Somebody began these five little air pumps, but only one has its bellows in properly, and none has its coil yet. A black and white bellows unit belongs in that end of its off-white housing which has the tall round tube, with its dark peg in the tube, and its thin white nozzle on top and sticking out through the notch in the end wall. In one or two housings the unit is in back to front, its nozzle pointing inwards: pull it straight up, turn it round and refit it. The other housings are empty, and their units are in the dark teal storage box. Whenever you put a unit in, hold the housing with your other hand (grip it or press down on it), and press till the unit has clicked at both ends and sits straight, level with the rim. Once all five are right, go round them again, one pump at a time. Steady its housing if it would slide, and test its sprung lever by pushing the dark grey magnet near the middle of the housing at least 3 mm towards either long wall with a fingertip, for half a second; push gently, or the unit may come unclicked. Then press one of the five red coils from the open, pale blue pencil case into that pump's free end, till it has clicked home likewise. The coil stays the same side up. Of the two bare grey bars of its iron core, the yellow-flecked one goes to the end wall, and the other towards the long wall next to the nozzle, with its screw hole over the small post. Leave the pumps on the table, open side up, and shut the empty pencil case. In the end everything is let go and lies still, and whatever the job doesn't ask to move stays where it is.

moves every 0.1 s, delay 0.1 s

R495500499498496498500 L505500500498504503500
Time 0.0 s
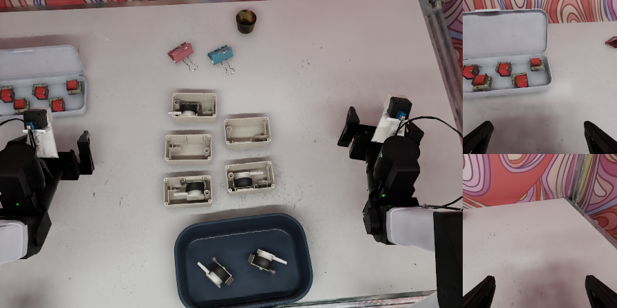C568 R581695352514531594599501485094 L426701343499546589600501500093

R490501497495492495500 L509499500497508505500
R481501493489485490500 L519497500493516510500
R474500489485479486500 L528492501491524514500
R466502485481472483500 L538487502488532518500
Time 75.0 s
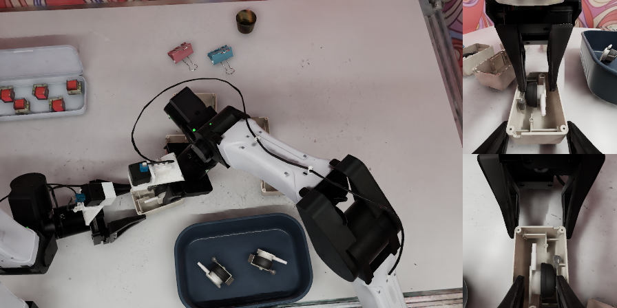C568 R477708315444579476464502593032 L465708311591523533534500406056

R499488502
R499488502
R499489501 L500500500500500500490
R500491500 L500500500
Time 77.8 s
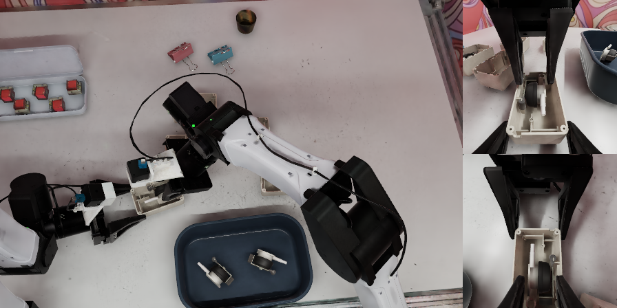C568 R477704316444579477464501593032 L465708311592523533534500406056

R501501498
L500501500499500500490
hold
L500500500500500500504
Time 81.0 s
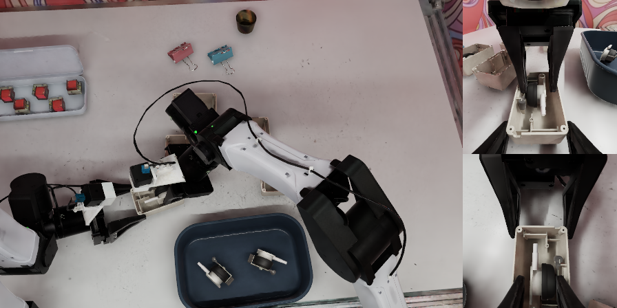C568 R477708315443578476463501593032 L465708311592523533534500406056

R499488503
R499486504 L500500500500500500490
R499486504
R500487504 L500500500500500500504
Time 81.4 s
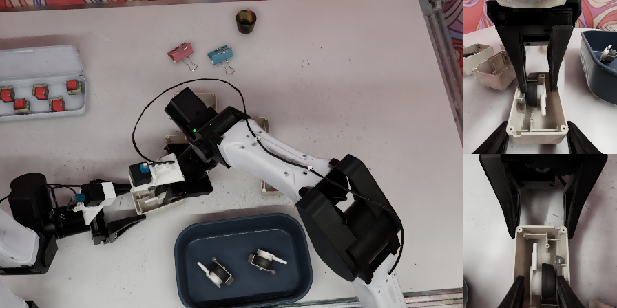C568 R477708315444579475463503593032 L465708311592523533534500406056

R499487504
R499487504 L500500500500500500490
R499487504
R499487504 L500500500500500500504
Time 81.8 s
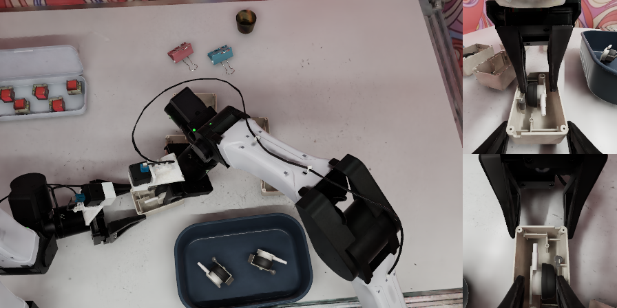C568 R477708315444579475463503593032 L465708311592523533534500406056

R499488503
R499489502 L500500500500500500490
R499490501
R499490501 L500500500500500500504
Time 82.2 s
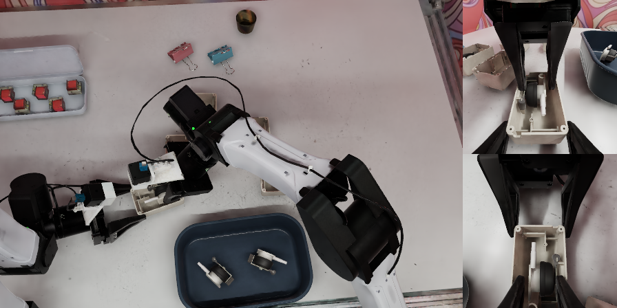C568 R477707315445580476464503593032 L465708311592523533534500406056

R498490501
R498491501 L500500500500500500490
R499494501
R499497500 L500500500500500500504
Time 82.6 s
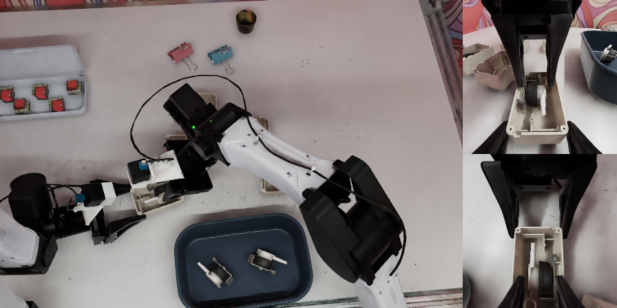C568 R477705316444580477464501593032 L465708311592523533534500406056

hold
L500500500500500500490
hold
R500502500 L500500500500500500504
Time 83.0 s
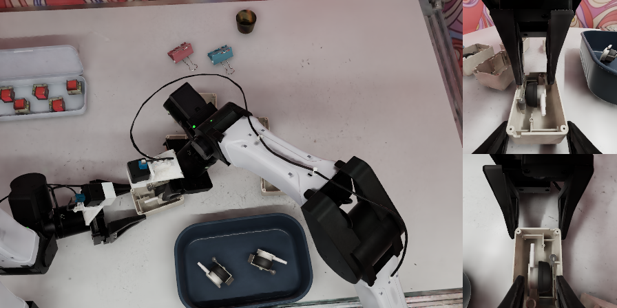C568 R477705316444579478464501593032 L465708311592523533534500406056

R499503501
R499506501 L500500500500500500490
R499509500
R499512500 L500500500500500500504
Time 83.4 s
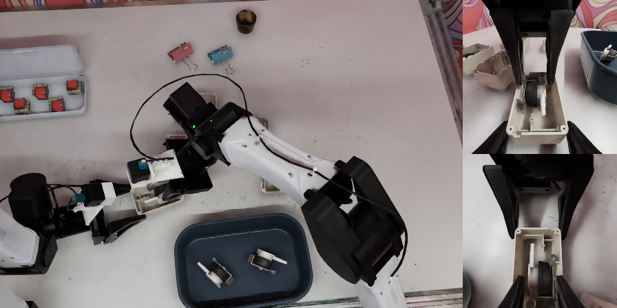C568 R477705316444579478464501593032 L465708311592523533534500406056

R500516499
R501518498 L500500500500500500490
R503520496497500498500
R503520495497500498500 L500500500500500500504
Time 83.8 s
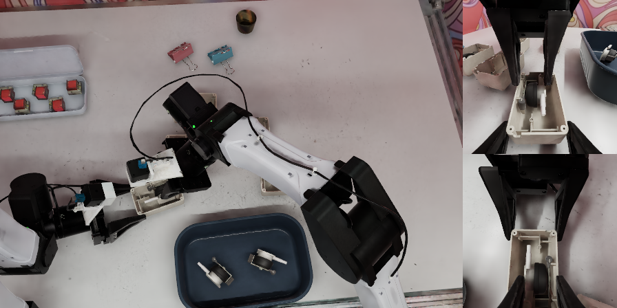C568 R476705317442579479464498593032 L465708311592523533534500406056

R504519495497500498500
R504519495496500498500 L500500500500500500490
R504518495496500497500
R503518495496500498500 L500500500500500500504
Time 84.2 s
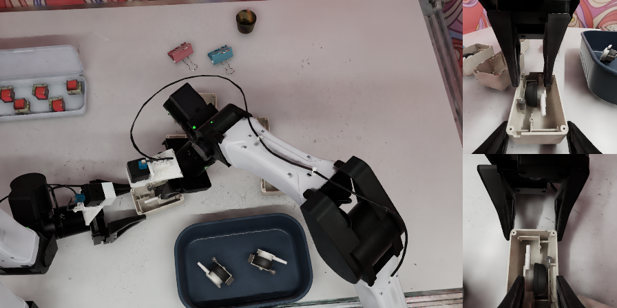C568 R476705317442579479464498593032 L465708311592523533534500406056

R503517494496500498500
R504517495496500498500 L500500500500500500490
R504517495497500497500
R504516497498500496500 L500500500500500500504
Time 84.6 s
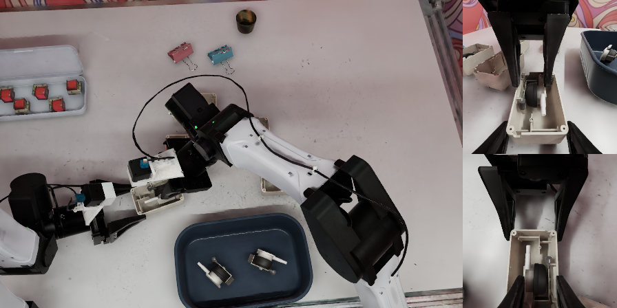C568 R476705317441578478464498593032 L465708311592523533534500406056

R504516497498500496500
R504516497498500495500 L500500500500500500490
R504515497498500495500
R504513497498500496500 L500500500500500500504
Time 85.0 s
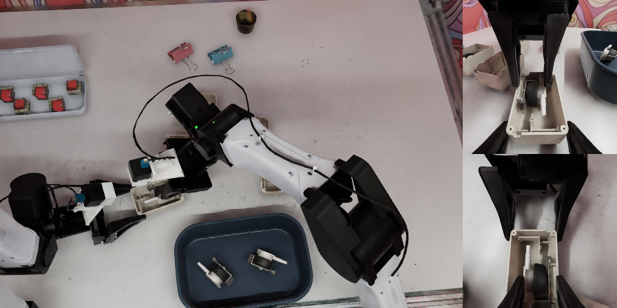C568 R476705317440577478464499593032 L465708311592523533534500406056

R503509497499500496500
R503506497499500496500 L500500500500500500490
R503503497499500496500
R503500497499500496500 L500500500500500500504
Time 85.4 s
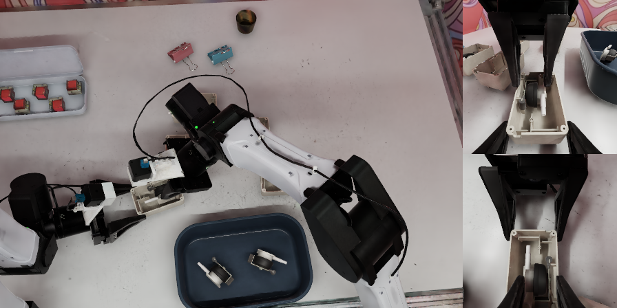C568 R476705317440577478464499593032 L465708311592523533534500406056

R503498497499500496500
R503497497499500496500 L500500500500500500490
R502497497499500496500
R502497497499500497500 L500500500500500500504
